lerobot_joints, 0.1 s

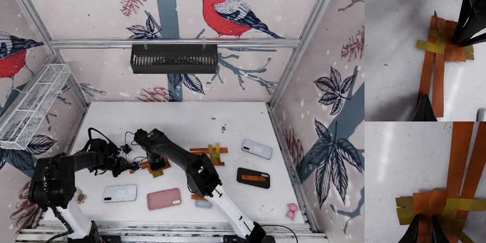R joints 50 149 138 -78 -2 -62, 321 82 23, -3 5 -100, 93 36 -1, 19. L joints 6 105 49 -21 46 55, 330 210 16, 22 -69 -68, -86 -47 20, 0. Camera -103 -53 912, 62 1 -78, 0 -100 -1
{"right_j1.pos": 49.7, "right_j2.pos": 148.5, "right_j3.pos": 138.0, "right_j4.pos": -77.9, "right_j5.pos": -2.3, "right_j6.pos": -61.9, "right_grip.pos": 21, "left_j1.pos": 5.6, "left_j2.pos": 104.6, "left_j3.pos": 49.4, "left_j4.pos": -20.5, "left_j5.pos": 46.2, "left_j6.pos": 55.4, "left_grip.pos": 0}

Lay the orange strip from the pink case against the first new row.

{"right_j1.pos": 49.7, "right_j2.pos": 148.5, "right_j3.pos": 138.0, "right_j4.pos": -77.9, "right_j5.pos": -2.3, "right_j6.pos": -61.9, "right_grip.pos": 33, "left_j1.pos": 5.7, "left_j2.pos": 105.2, "left_j3.pos": 48.8, "left_j4.pos": -20.9, "left_j5.pos": 44.7, "left_j6.pos": 55.3, "left_grip.pos": 0}
